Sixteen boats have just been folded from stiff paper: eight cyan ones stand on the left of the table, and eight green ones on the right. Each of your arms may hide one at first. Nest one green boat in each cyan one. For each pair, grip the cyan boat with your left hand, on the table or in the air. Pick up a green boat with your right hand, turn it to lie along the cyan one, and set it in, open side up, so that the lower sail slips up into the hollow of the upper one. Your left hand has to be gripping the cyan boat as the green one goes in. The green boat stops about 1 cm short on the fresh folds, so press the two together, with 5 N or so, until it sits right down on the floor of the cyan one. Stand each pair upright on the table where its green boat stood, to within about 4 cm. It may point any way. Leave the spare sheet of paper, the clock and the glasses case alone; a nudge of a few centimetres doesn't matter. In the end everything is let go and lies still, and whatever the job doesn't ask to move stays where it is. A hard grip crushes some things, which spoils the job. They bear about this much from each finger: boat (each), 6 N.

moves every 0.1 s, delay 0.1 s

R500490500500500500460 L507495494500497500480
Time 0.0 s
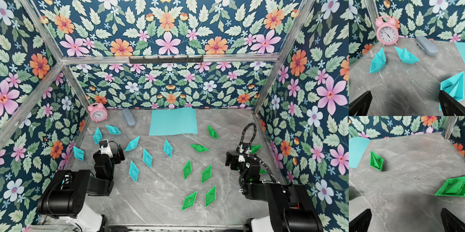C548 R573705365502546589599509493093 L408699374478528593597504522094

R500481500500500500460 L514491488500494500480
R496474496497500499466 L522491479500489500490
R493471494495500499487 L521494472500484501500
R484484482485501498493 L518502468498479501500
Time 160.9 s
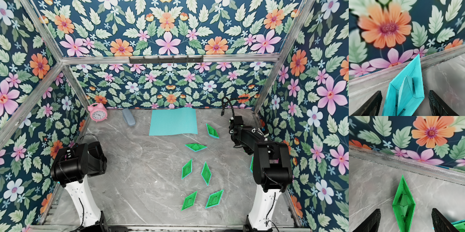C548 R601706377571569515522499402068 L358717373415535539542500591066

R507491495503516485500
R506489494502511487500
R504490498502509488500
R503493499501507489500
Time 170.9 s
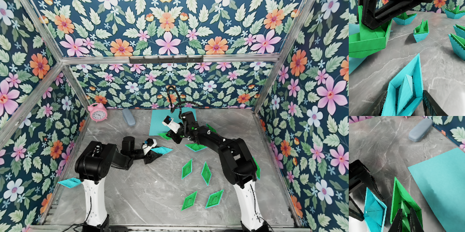C548 R482700393427559533544504590010 L473717377588534533535500406049

R492483504505496504500
R492483504505496504500
R494485503505497504500
R496491502503498503500
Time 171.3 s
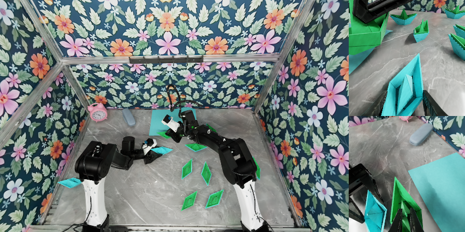C548 R481697394425557533542502591010 L473717377588534533535500406049

R498494501502499502500
R499496502
R499496502
R500497502
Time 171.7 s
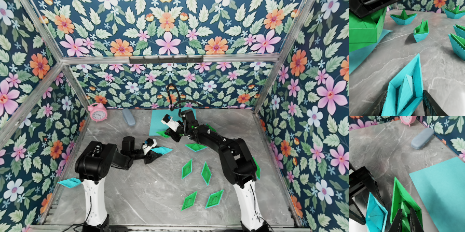C548 R480696394423556532540502592010 L473717377588534533535500406049

R500498501
hold
hold
hold
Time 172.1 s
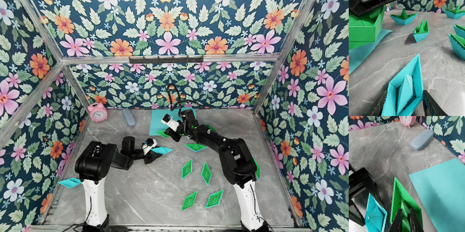C548 R480696394423555533540501592010 L473717377588534533535500406049

hold
R501497493
R500494485
R501492478
R501486474
R501480478
R502481482503502501500
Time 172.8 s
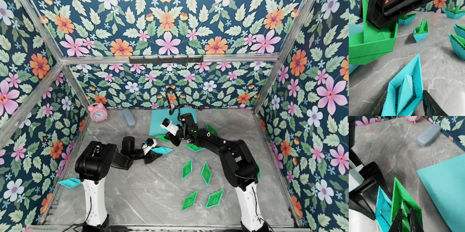C548 R479697387423557530538503592010 L473717377588534533535500406049

R503486484503501501500
R503492485
R503493487501500500500
R503492489501499500500
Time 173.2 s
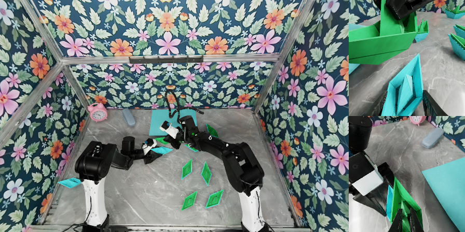C548 R479695382423556530537502593010 L473717377588534533535500406049

R500492491501498501500
R497495490
R493498489501497501500
R492500489501497501500
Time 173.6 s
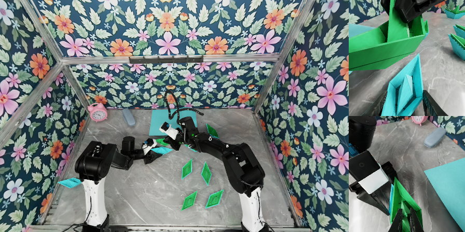C548 R478695380422556529536502593010 L473717377588534533535500406049

R492500491
R494503493
R497505494500499500500
R497507494
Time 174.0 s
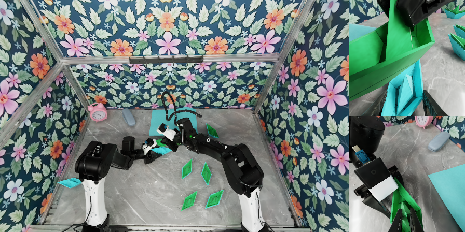C548 R475694379421554528534500594010 L473717377588534533535500406049

R497510494
R497511494
R497511495
R499511496
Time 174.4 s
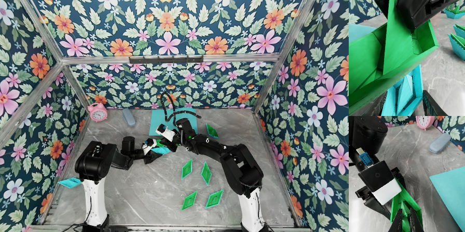C548 R474694378421554528533499594010 L473717377588534533535500406049

R500511496
R501511496
R501511497
R501511497
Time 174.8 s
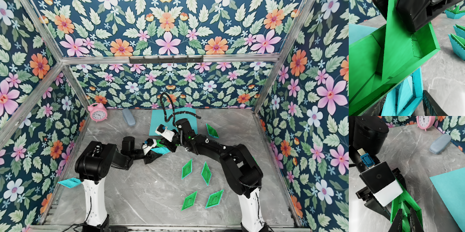C548 R473694378420553528533499594010 L473717377588534533535500406049

R501510497497500499500
R502508498
R502505499
R502502499
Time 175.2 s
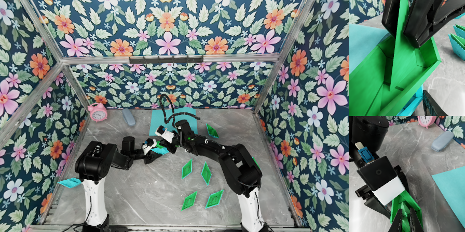C548 R473697377421554528533500594010 L473717377588534533535500406049

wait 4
R501505500
R501510500
R501514500
R500516501
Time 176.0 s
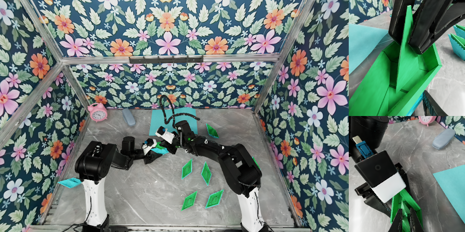C548 R474699377421555527533502594010 L473717377588534533535500406049

R499515502
R498513503
R499513503
R499514502
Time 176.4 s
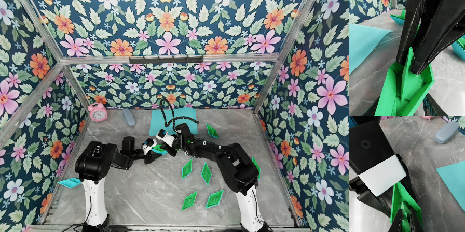C548 R474704376421556527533502594010 L473717377588534533535500406049

R499515502
R500516501
R500517501
R501518500
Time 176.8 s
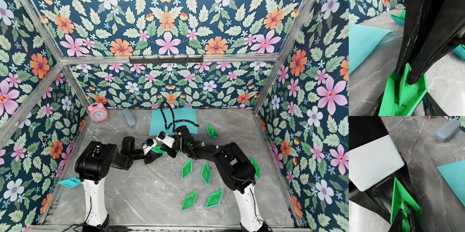C548 R473708377421555527533501594010 L473717377588534532534500406049

R505528495495501494500
R510538490491502489500
R513541488489502487500
R517551484485502483500
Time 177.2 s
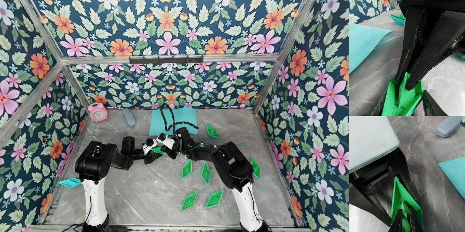C548 R474712377421555527534501594010 L473717376588534532534500406049

R521561480481503480500
R521562478482502480500
R522562478483502481500
R522562478484502481500
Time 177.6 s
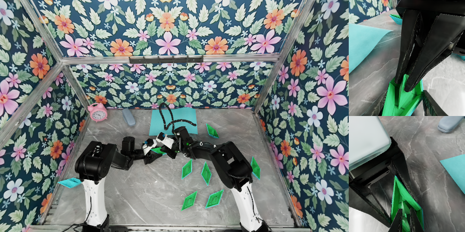C548 R473713377423558525534504594010 L473717376588534532534500406049

R522562477485502482500
R522562477485503482500
R517546483491502488500
R511529488496501494500
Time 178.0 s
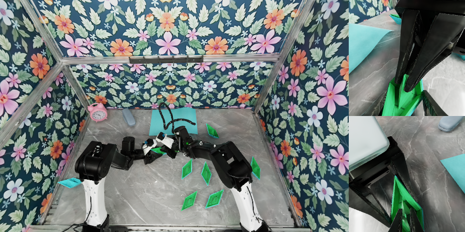C548 R473713377423559525533504594010 L473717376588534532535500406049

R506514493501501499500
R501499498504500504500
R501500498503500502500
R502501499
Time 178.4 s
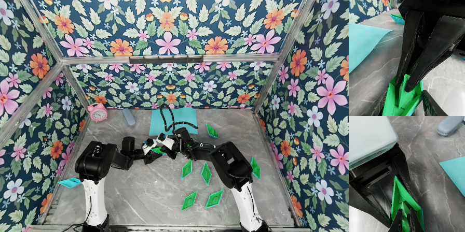C548 R473713377421555527533501594010 L473717377588534533535500406049

R502501499
R502501499
R502501499
R502501499
R502501499
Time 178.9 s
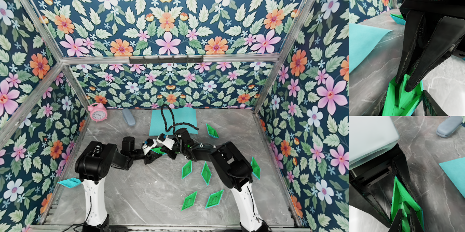C548 R473713377421554528533501594010 L473717377588534533535500406049

R502501499
R502501499
R502501499
R502502498
R502501499
R501501499
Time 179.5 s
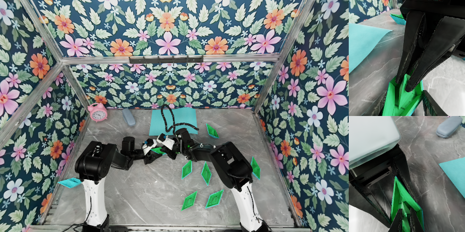C548 R473713377420554528533501594010 L473717377588534533535500406049

R501501499
R501501499
R501492498499500499540 L499499500500500500525
R501483498499500499540 L498498500500500500525
R498479501501499501540 L486488496502500499514
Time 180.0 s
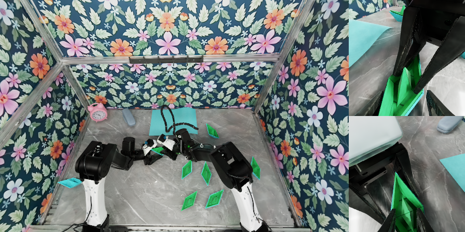C548 R474714376422557527534502594038 L473720376588537532535496406066

R495477504503499503526 L475474495506500498500
R492478508502500497517 L472459494508497498500
R490478511500502490500 L476447496508495498500
R488479513499502485500 L481440497511491498500
